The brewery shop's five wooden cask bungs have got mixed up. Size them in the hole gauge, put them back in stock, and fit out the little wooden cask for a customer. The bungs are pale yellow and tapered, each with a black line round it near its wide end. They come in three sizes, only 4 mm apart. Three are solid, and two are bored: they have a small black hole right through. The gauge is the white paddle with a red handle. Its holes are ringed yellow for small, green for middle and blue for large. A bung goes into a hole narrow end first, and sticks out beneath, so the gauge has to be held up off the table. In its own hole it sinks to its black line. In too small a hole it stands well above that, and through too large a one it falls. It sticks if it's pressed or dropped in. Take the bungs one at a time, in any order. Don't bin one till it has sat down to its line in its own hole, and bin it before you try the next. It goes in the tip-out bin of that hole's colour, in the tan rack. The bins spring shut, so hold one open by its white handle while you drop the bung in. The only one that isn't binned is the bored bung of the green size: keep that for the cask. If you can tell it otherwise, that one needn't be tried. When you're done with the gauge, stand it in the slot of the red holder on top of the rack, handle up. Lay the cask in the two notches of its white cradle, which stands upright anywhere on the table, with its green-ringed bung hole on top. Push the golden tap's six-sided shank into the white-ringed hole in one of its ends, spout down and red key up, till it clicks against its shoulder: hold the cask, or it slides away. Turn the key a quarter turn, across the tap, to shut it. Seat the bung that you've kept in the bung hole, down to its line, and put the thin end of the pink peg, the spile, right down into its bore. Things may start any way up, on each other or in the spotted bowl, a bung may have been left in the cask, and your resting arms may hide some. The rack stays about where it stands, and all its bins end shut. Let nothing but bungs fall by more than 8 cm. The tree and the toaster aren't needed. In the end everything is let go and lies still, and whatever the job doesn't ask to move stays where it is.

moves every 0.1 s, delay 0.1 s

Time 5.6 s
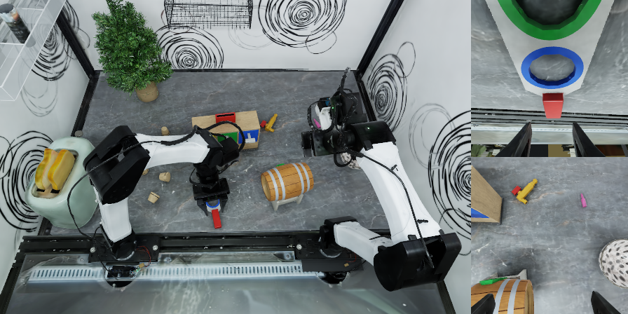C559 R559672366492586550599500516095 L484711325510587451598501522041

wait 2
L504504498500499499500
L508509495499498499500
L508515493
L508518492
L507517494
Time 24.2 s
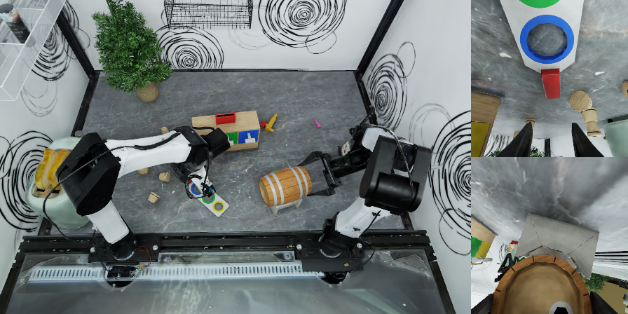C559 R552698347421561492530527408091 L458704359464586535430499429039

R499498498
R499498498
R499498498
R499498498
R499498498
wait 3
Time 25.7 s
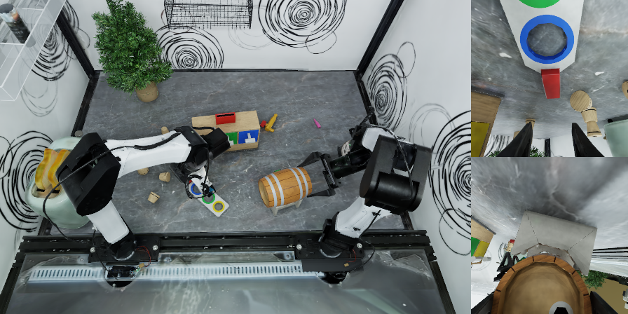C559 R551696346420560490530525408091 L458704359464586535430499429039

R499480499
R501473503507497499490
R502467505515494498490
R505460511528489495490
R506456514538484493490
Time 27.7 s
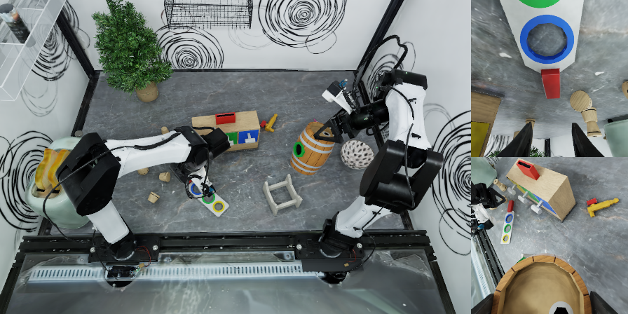C559 R561667374432572513548530583091 L458704359464586535430499429039

R516541541539463488490
R513543532530471491490
R510542524522478494490
R507527516516486495490
R505513512512492495490
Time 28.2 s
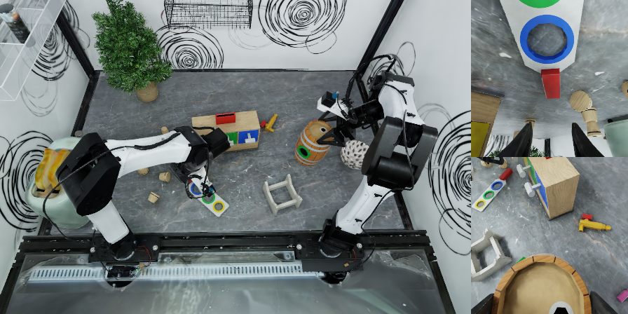C559 R564681381431572509521508597091 L458704359464586535430499429039

R504504511510496496490
R504502509508498496490
R503502508507499497490
R503502508507499497490
R503502507506499497490
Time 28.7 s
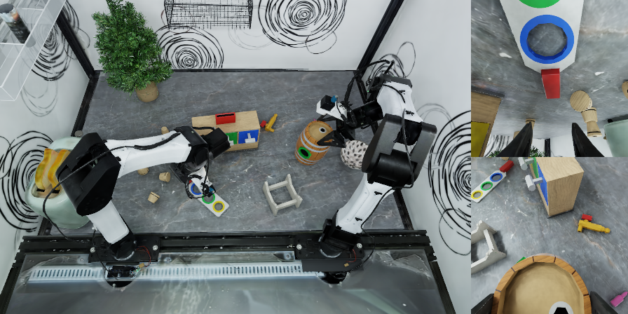C559 R565682382432572510519503598091 L458704359464586535430499429039

R502500505504500498490
R501499503503500498490
R500498501
R499498500
R499497499
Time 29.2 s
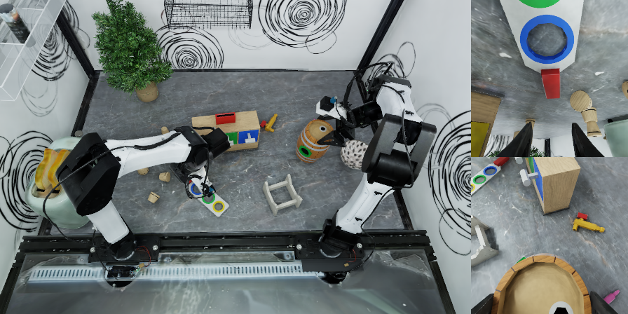C559 R565683384433573512518500598091 L458704359464586535430499429039

R500497499
R500498499
hold
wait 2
R500504502498500499490 L492495503502488493500
R499508505497500497490 L483490505503475487500
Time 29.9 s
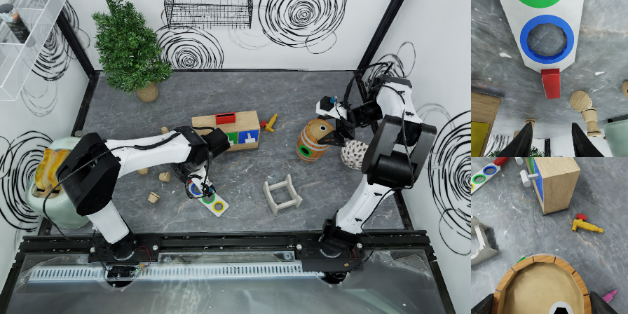C559 R565682383434574513518499598091 L458704360465587534432502426039

R499513505497500497490 L468480510506458478500
R500516505 L455473514508446473500
R502518504 L448469511510440471500
R502519502 L448469507511439470500
R502517502 L450470500511439470500
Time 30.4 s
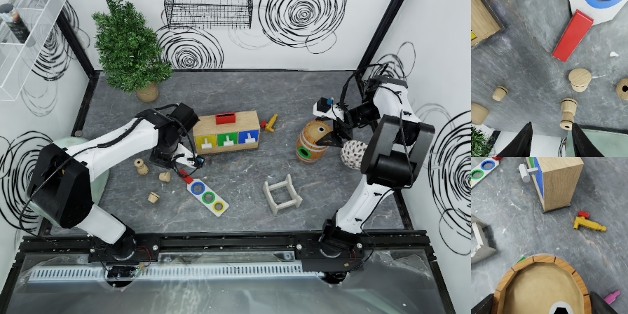C559 R565686383435575512517499598091 L437691366474593527500528404039

R501514502 L450470497512438470500
R501511503 L452470492514438470500
R501509503 L453469490515438469500
R501508503 L456468485517439469500
R501508503 L458468482519440470500
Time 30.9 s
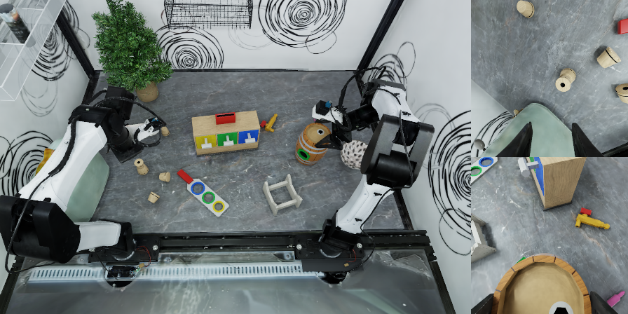C559 R565687383436576512518499598091 L416679363483594529572532438039

R501507503498500501514 L462468479520443472500
R501507503 L463468477522445474500
R501507503 L470473479519455479500
R501504501 L477477483517464484500
L489486493511479490500
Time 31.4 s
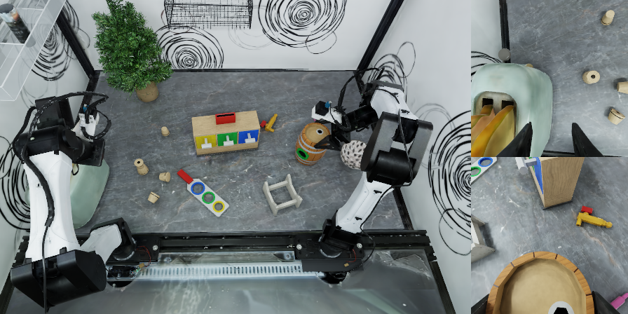C559 R565689384435575510518502598094 L400666352482589543598516506039

R501498500 L496492501507490494500
R501496499 L499495506505496496500
R502495498 L498495507505498498500
R502492498500500499500 L497495507504498498500
R503489497499499500500 L497495507504498499500
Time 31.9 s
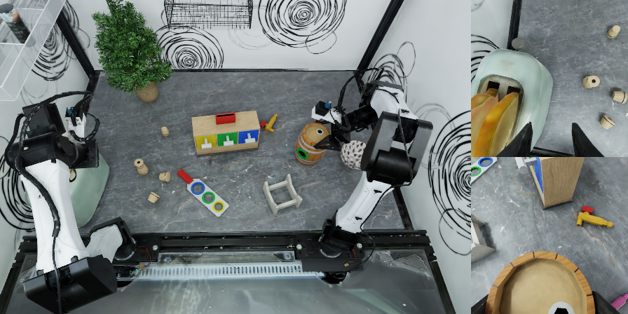C559 R565689384435575510518502598094 L399665350483588545598511515039

R504486496 L498495507504499500500
R505485494 L498495506504499500500
R505484492 L498496505
R506482490497500500500 L498497504
R505470486499500499500 L499498502
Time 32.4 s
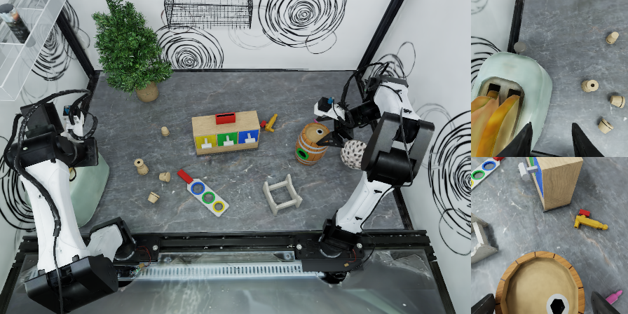C559 R566684384434575510517501598094 L399664352483587547598510517039

R504460481501500498500
R497449472506502495500
R490440464510504492500
R476455484509505489500
R466477508505507488500
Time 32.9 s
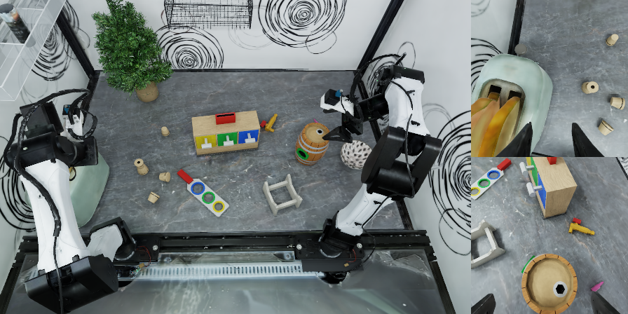C559 R561664378440577522518486597094 L399664352483586548598510517039

R447503534501506490460
R440515552501508492460
R432513554503510495472
R427508553505512498492
R422500544507513501500
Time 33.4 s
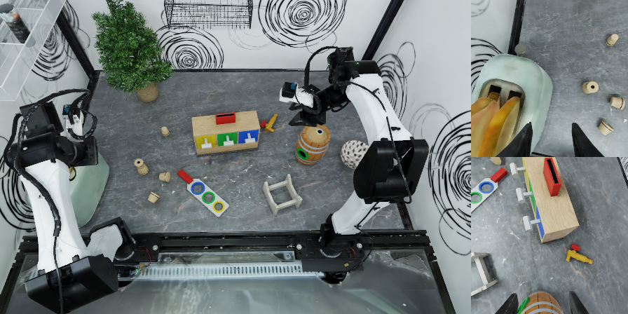C559 R534669387444581518514488598047 L399664352483586548598510517039

R418494538509513504500
R415490528509513507500
R413488523508513510500
R412485514507513513500
R412482508506512515500
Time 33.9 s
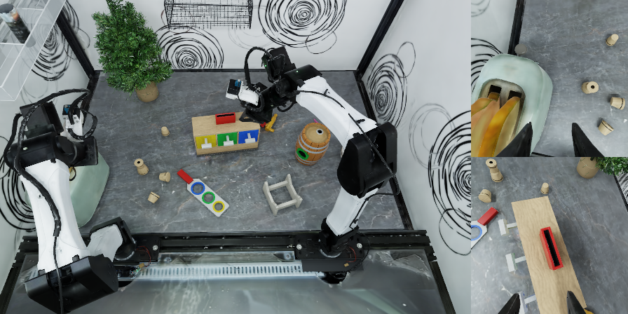C559 R493670389439576522519487597047 L399664352483586548598510517039

R413478499505511517500
R413475493504511519500
R414472485503510520500
R415471479502510522500
R418468472501508523500
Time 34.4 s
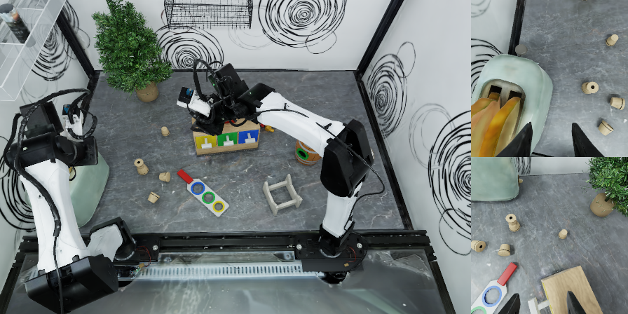C559 R459668374427566521522493597047 L399664352483586548598510517039

R421467468500507524500
R427477475501505523500
R432488484502504522500
R443516505503505517500
R451538520504506514500
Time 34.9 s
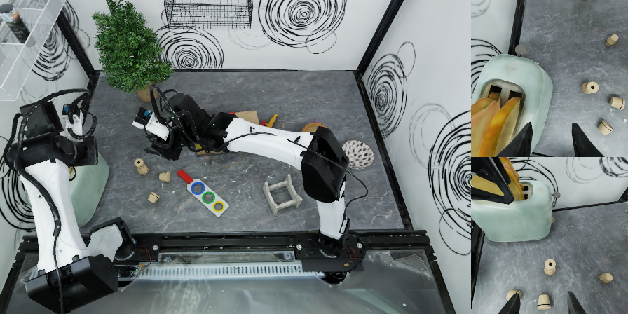C559 R434670359417554515519501598047 L399664352483586548598510517039

R462558527504507510500
R471569527503507507500
R482563520503506504500
R488551517503505503500
R492521515504505505500
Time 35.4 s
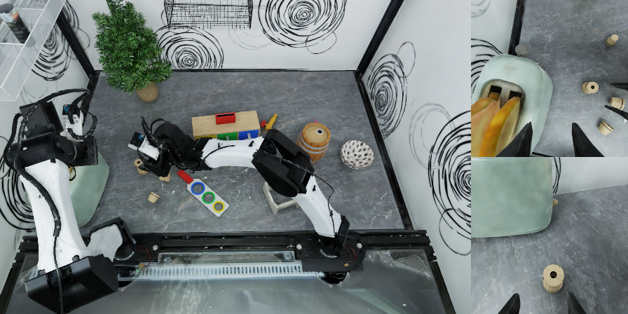C559 R426703363420557515521503598047 L399664352483586548598510517039

R493498515505505507500
R494487513505505508500
R495487513505505507500
R497490512504505506500
R498491512504505505500
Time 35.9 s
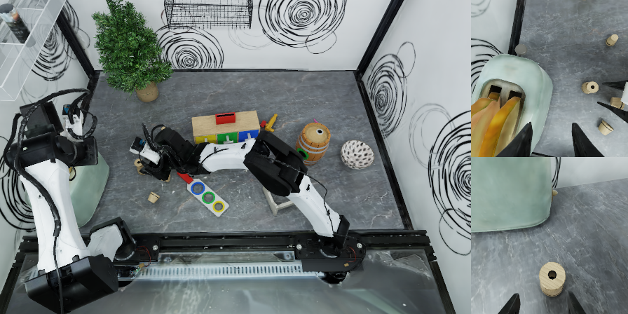C559 R424704364418555517522503598047 L399664352483586548598510517039

R499493509503504504500
R499494506503503503500
R499495504502502502500
R499496502
R499497501
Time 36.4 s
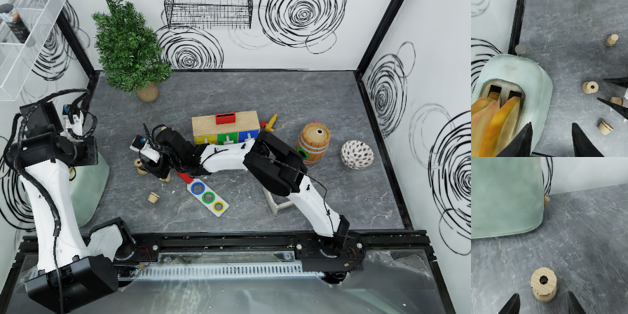C559 R424703366417552522525500597047 L399664352483586548598510517039

R500498500
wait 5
R496500500499499500500
R492502501498499501500
R488505502
R486510502
R488517501
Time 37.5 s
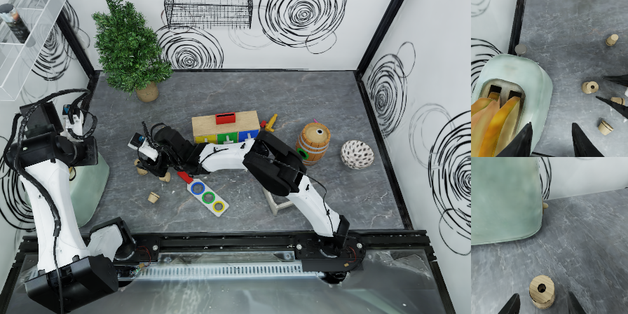C559 R421702368416550522526501597047 L399664352483586548598510517039

R490520500498499498500
R491516500
R492511500
R494508500
R496508499
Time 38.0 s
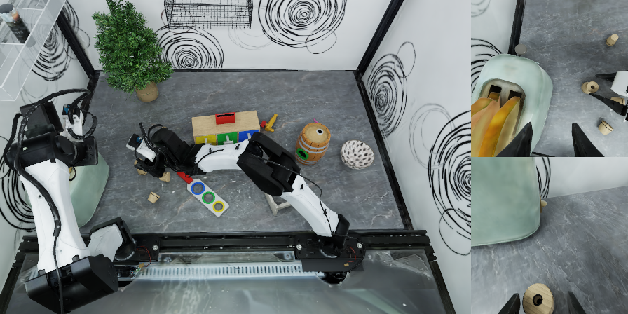C559 R419705369416550522526501597047 L399664352483586548598510517039

R497509499
R497509499
R497509498
R498509498
R500507497498499498473
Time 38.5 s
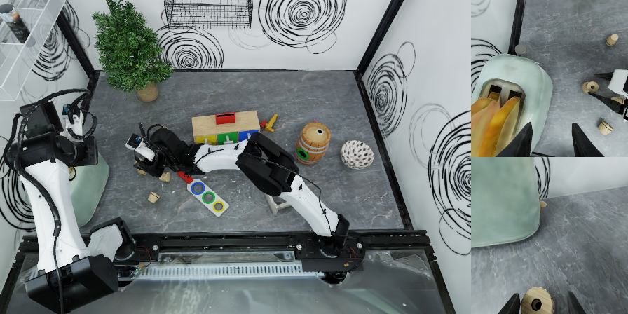C559 R419707369417551522526501597040 L399664352483586548598510517039

R500504497499499499473
R500495497499499500486
R500489497499499500492
R503478495500497501492 L499499501500498500500
R507467493501496502492 L498499501501496499500
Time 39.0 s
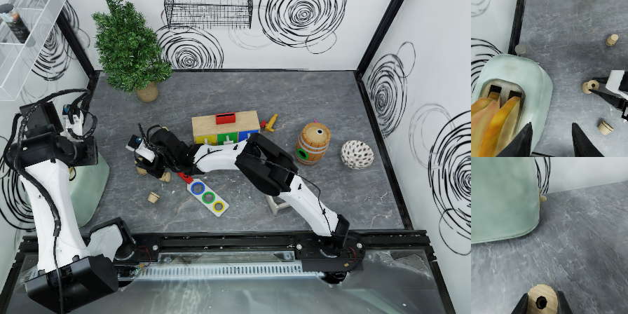C559 R419707369418552521526502597029 L399664352483586548598510517039

R525462485502493503490 L507507513501488492500
R543456479504490505490 L517515525500481485500
R560459472505489506490 L537531538496475479500
R566460472507488508490 L549543545493469476500
R570469469507489508490 L561552539490465479500
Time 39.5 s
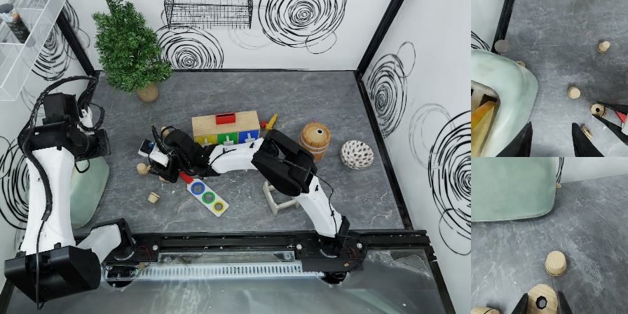C559 R441703358418556511517504599029 L413674363494593537594493534039

R571476464507488508490 L565557530489463483500
R570484459507488508490 L568558514490463489500
R569488458507489508490 L568560504490463493500
R566492459507490509490 L566562489490467499500
R562495461507491509490 L562562479491471503500
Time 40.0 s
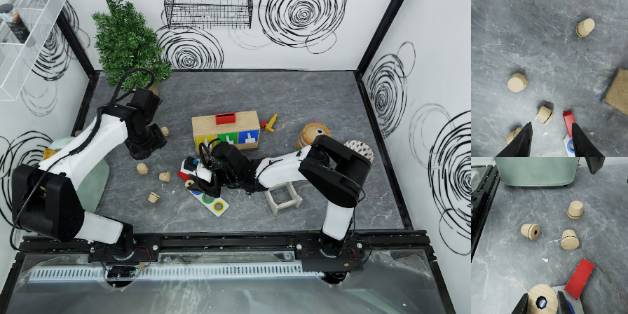C559 R472705341416555503507504600029 L444697368496598518578491562039

R546501470506493508490 L547554472493478506500
R532507478505495507490 L533545471494484508500
R516509488504496505490 L512528479497488507500
R510511493503497503490 L499516487499491506500
R504505497503498503490 L491508492500494505500
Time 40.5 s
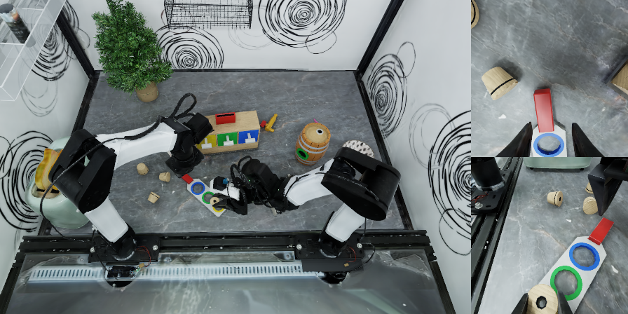C559 R483710334415553501503504600028 L459709362492599512569497572039

R504501498503498503490 L489507492499496506500
R504497498503498503490 L489507491498498506500
R504496498503498503490 L488507491498499506500
R504498498502498502490 L490506491497500505500
R505499497502498502490 L493504493498500504500
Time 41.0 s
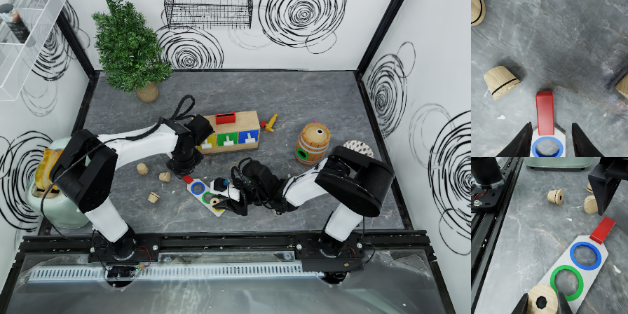C559 R483711334415552500502503600028 L457710361489599512567498575039

R504498498 L496502495498500503500
R502497498 L498502496
R500496500 L498502497
R499496500 L499501498
R500497500
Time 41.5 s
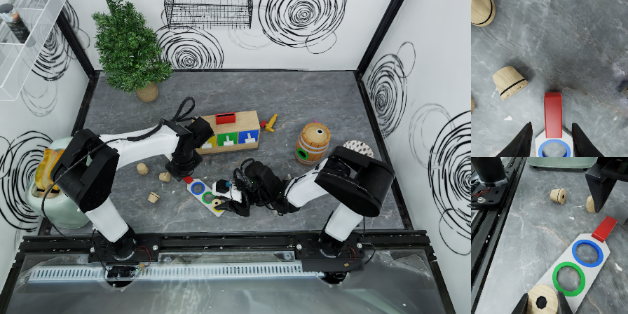C559 R484711333414551500501501600028 L456711360487599511567501575039

R500498500
hold
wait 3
R503502501
R507503502
R506503502 L502500501500501498500
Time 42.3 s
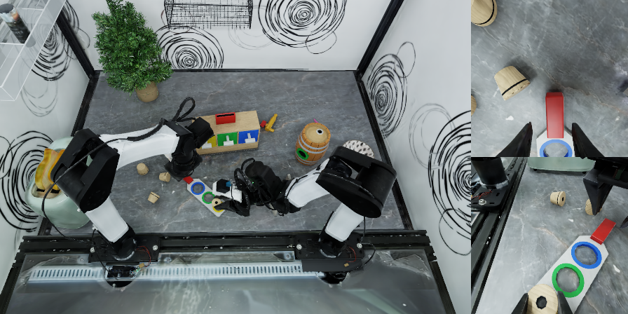C559 R485711334414551500501501600028 L456711360487599511567501575039

R504501501 L504500501
R499498500 L507505502500500496500
R499497500501499501490 L509511504499499493500
R499501500 L508516503499499494500
R499505500 L505520502499500495500
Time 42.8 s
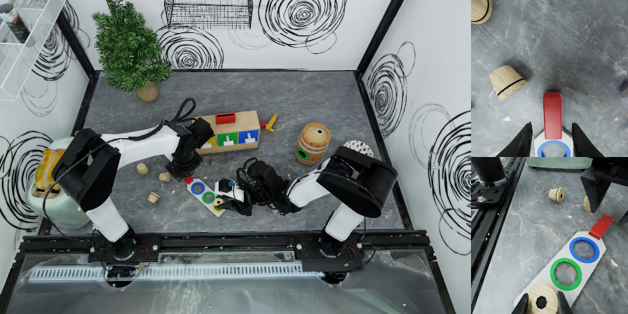C559 R485711334414550500501501600028 L457714360488599510567501574039

R499507500 L503518502499500496500
R500509500 L503516502499500496500
R501509500 L503512503500500496500
R501509500 L502510503500500497500
R501511499 L502506503
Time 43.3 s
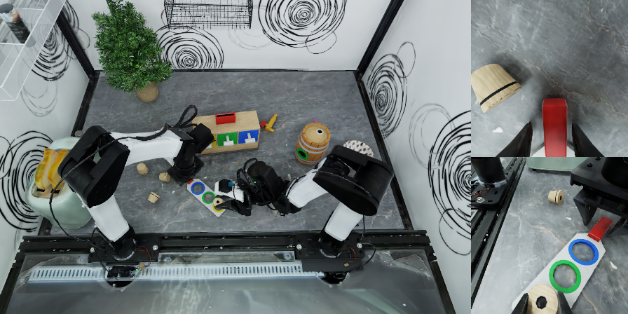C559 R485712334413549501501500600028 L457719359488599509567501574039

R502513498 L502503503500500497500
R502511498 L502502503
R501508499 L501502502
R500506499499500498519 L501502502
R500506499499500498519 L501502502
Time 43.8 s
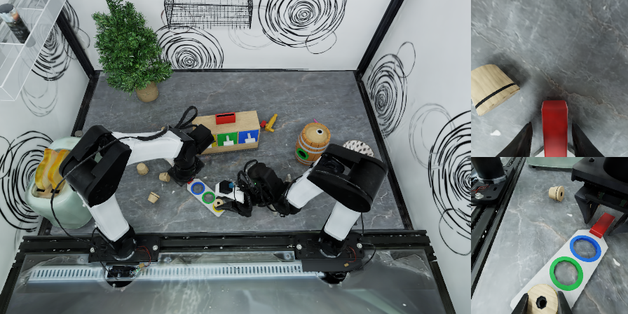C559 R485713334413549501501500600033 L457719359489599508567501575039

R501506499499500498513 L501502502
R501506500 L501502502
R501506499 L501502502
R500505499 L501502502
R501504499499500498500 L502502502500500498460
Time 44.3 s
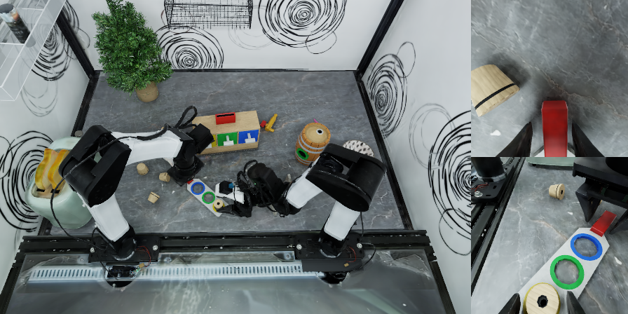C559 R486714334414551500501501600046 L457719359489599508567501575039

R502504499 L501502502500500498460
R505502498498500497500 L501502502500500498478
R509500496497499495500 L501502501500500499478
R514491495496499495500 L500499500500500499478
R516480494497498496500 L499496499
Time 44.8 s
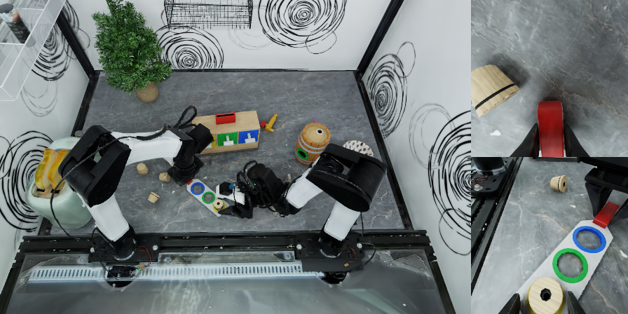C559 R488714333416554499501503600046 L457719359490599508567501575023

R512466499500499501500 L499492499499500499490
R509461502502500504500 L499488499
R505473502 L499484499
R502486501 L499480499
R500496499 L501475500
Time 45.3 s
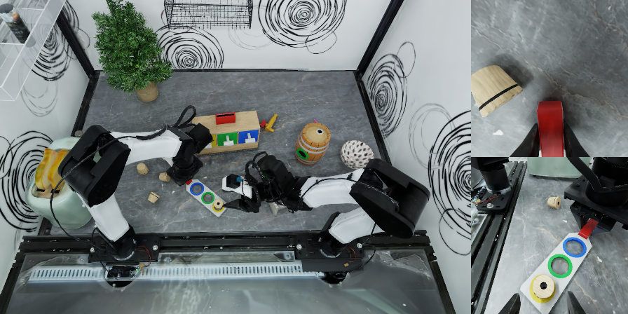C559 R491703334413550501502500600046 L456719358489599506566503575023

R500497499 L503471503
R499495500 L504472504
R498494501 L504474505503500498490
R498493502 L503479503
R498494502 L502483502
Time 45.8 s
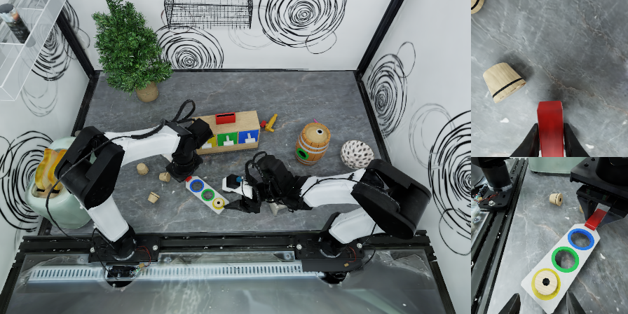C559 R491703334414551500501502600046 L456714359490599507566502575023

R499496501 L502485502
R499498500 L502485503
L503485503
L503485503
L503487503
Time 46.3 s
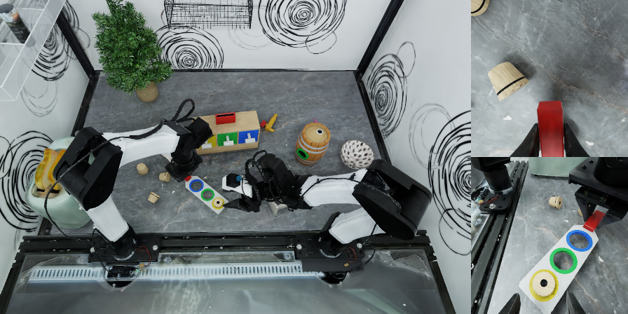C559 R491703334414551500501502600046 L457712360490599507566501575023

L501493501
hold
hold
hold
hold
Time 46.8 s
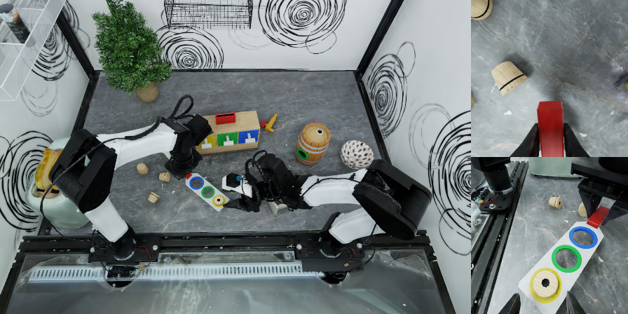C559 R491703334414551500501501600046 L457710360491599509566499575023

hold
L501504502
L503508504501500499490
R503504500500500497500 L503513504
R505508499499501495500 L503518503
R507518499498501485500 L500522500
R509528500498501476500 L499524498
R503524502499500475500 L499523498
R501522500500498475500 L499522499
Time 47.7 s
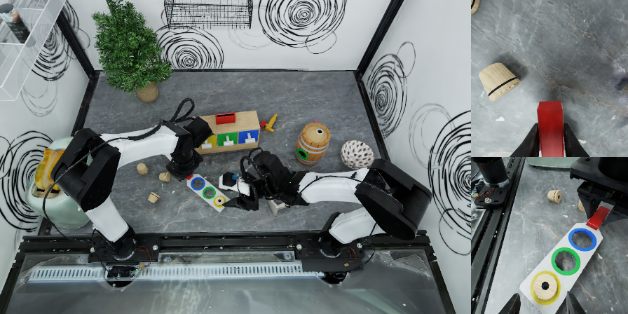C559 R489703335420560500501501600046 L458714361492599510566498575023

R497525500500499483500 L499521498498500501490
R493527502501501490500 L498519498
R495533500500502493500 L498516498
R495530499500502495500 L498514497
R496523500500502497500 L497512497
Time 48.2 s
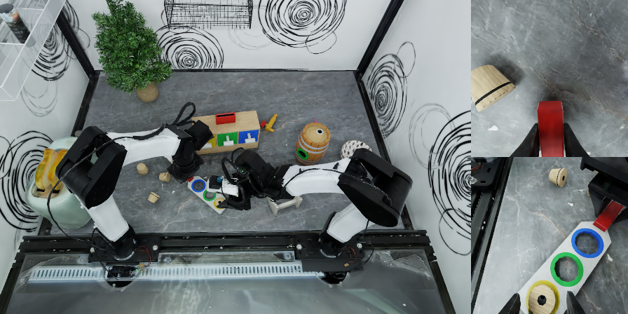C559 R485711335428570499498500600046 L458717361492599510566498575023

R498519499499502497500 L497511497
R501515499499502497500 L497511496
R503512499499502497500 L497511496
R503510499499502497500 L497511496498500502518
R504511499499502497500 L498509497498500502518
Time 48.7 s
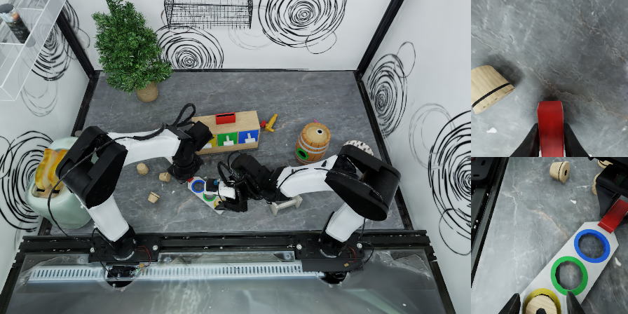C559 R484713335428570499498499600046 L457719360491599509566499575031

R504511499499502497500 L499505499499500501516
R504511499499502497500 L499502499
R505510498498502497500 L499502499
R505508498498501498500 L499502499
R504506498 L499502499
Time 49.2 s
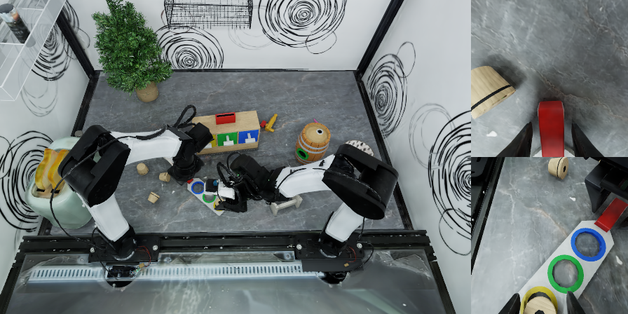C559 R484714335429571499499500600046 L457719360491599508566500575039

R503504498 L499502499
R502502499500500499473 L498502498
R501500500500500500473 L497502497498500501500
R500500500500500500486 L496495494497500502500
R500499500500500500491 L495488492496500503500
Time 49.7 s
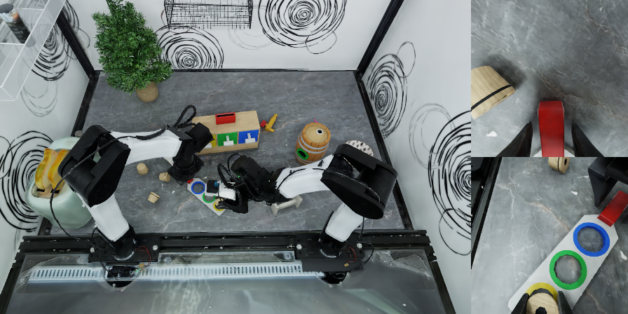C559 R485716335430572499500501600029 L457719360491599508566500575039

R501501499500500499491 L496476492497501503500
R502502498499500499491 L499464495
R503497496499498498490 L504454506504507502513
R504492494499497498490 L507449514509513502513
R504477494503489503490 L516451526516528507506
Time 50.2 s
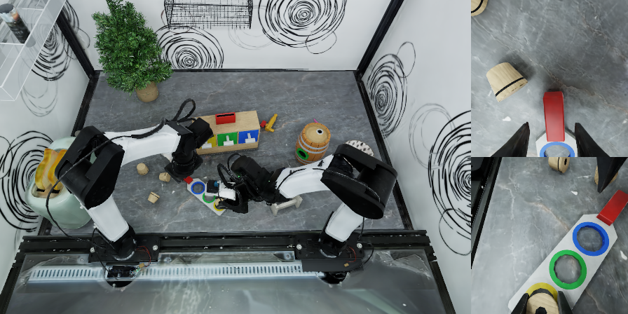C559 R485716335431572499500501600029 L457710361489599509569501573051

R501462495507481508490 L524453535523539511500
R507446503516471520490 L535453538526544514500
R515436512523464530490 L542451538528545515500
R527440517519471532490 L541452532526537511500
R534447514513478530490 L537458525522529509500
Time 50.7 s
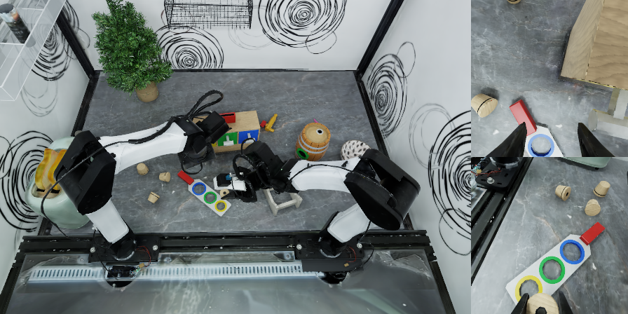C559 R493698343416554494479479596029 L472696370490591540596499527051

R533461505493489522490 L522470517515517506500
R531471498475496516490 L512477513511509503500
R526477499459503512490 L507482511508504501500
R522475505450507510490 L505485509506503500500
R518473518455509510490 L506485508505502499500
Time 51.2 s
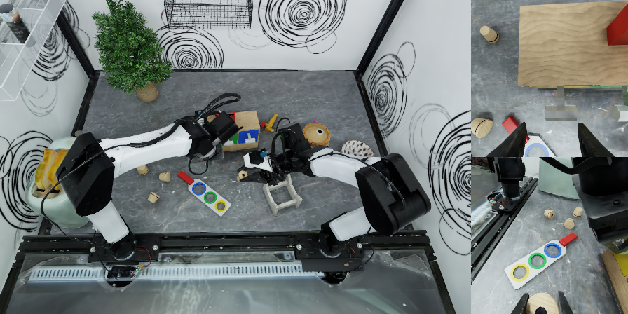C559 R504691349409538487487502599029 L475693372490588547599503517051

R516471526462510511490 L506485508505502499500
R506472543493505510490 L506487507505501499500
R496473559521500507490 L504491504504500499500
R485470571541496505490 L502495501
R481469575552495504490 L501497500
